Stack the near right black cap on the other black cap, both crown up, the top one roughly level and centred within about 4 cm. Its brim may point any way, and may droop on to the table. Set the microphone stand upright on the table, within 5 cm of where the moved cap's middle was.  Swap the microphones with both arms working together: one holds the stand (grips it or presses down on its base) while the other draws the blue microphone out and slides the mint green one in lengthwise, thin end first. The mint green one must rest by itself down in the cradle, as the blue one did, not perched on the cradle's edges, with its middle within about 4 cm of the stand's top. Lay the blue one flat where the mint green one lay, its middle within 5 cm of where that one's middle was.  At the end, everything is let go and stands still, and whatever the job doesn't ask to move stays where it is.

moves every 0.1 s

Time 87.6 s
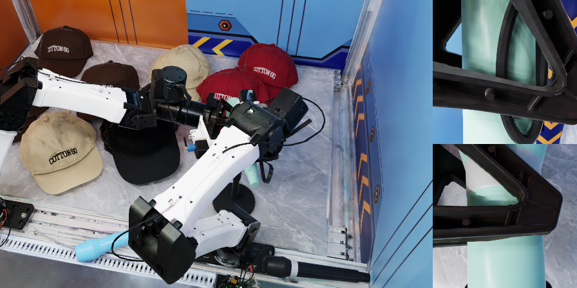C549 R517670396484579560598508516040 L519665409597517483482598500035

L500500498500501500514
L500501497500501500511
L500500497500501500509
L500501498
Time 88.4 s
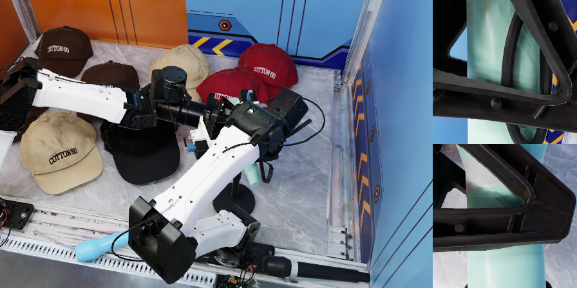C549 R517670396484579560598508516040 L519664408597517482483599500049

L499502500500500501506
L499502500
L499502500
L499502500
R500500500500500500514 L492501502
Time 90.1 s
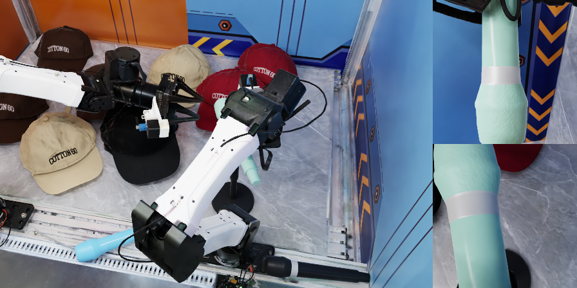C549 R518660398489578562599504513064 L492661420597518482482598499055

R500473508506503499500 L493496498
R499478507505502499500 L493496499
R500480506505502499500 L494496499
R500482506505502500500 L494496500
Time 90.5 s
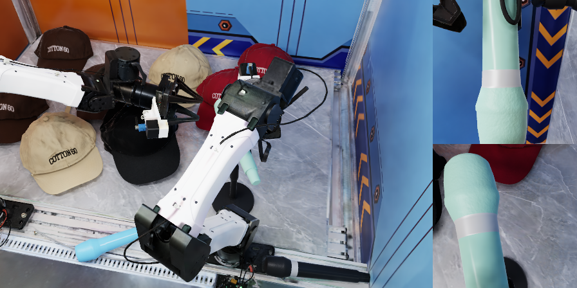C549 R518654399491576564599502511064 L492661419597518481482598499055

R500483506505502500500 L494496500
R499484506505501499500 L494496500
R499484506505500499500 L494496500
R500484506505501499500 L494496500
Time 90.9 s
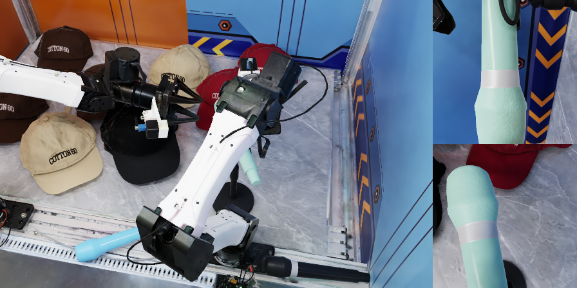C549 R518652400492575566600502509064 L492662419596518481481598499055

R500485505505501499500 L494496500
R500489505504500499500 L496494501
R500491504504500499500 L497495502
R499492504504499500500 L498498502
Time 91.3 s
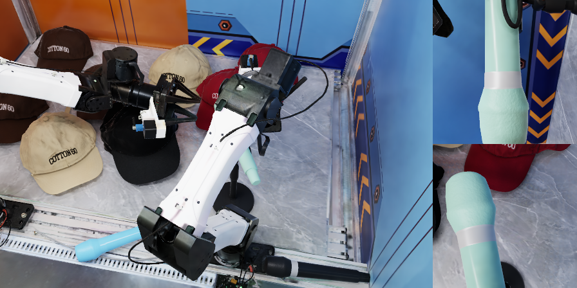C549 R518650400493575566600502508064 L491661418596518481482598500055

R499492504504499500500 L499499502
R499492504504499500500 L499499503
R498491504504499499500 L499498503
R498491504505499499500 L499498503
R499491504505499499500 L499498502
R499491504505499499500 L499498502
R499491504505499499500 L499498503
R499491504505499499500 L499498503
R499491504505499499500 L499498502
R499491504505499499500 L499498502
R499491504505499499500 L499498503
R499491504505499499500 L499498503
R499491504505499499500 L499498502
R499491504505499499500 L499498502
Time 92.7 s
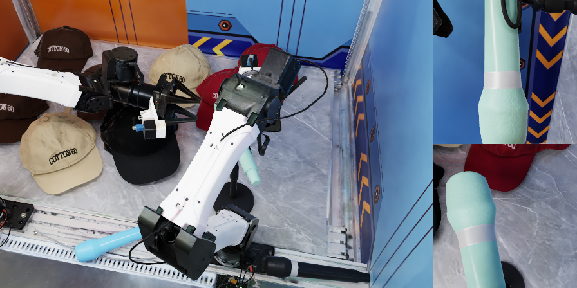C549 R518650400493575566600501508065 L491661418596518481482598499055

R499492504504499499500 L499498502
R499494503503499500500 L499498503
R499496502 L499498503
R499498501 L499498502
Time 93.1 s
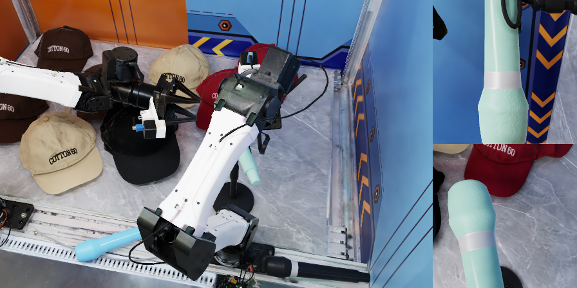C549 R518649401494573568600501509065 L491661418596518481482598499055

R499499501 L499498502
L499498503
L499498503
L499498502
L499498502
L499498502
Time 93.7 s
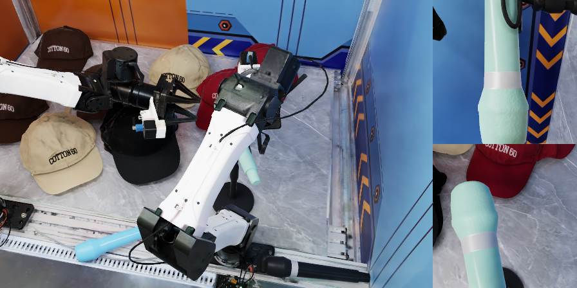C549 R518648401493573568600501509065 L491661418596518481482598499055

L499498503
L499498502
L499498502
L499498502
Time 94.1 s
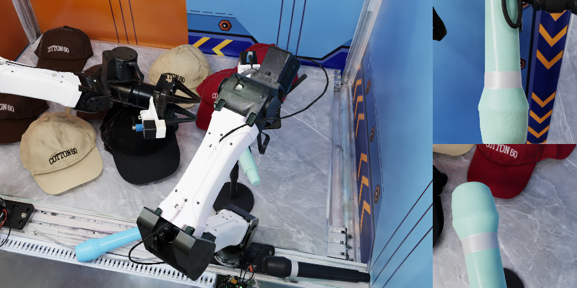C549 R517648401493573568600501509065 L491661418596518481482598500055

L499499502
L499499502
L499499502
hold
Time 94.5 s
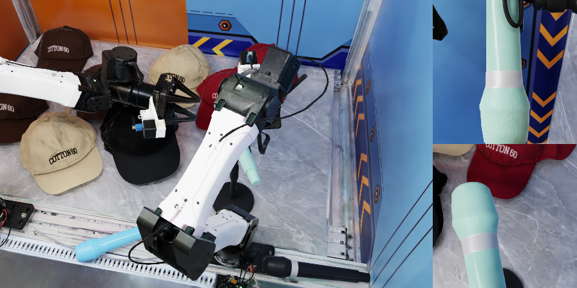C549 R517648401493573568600501510065 L491660419597517481482598500055

done
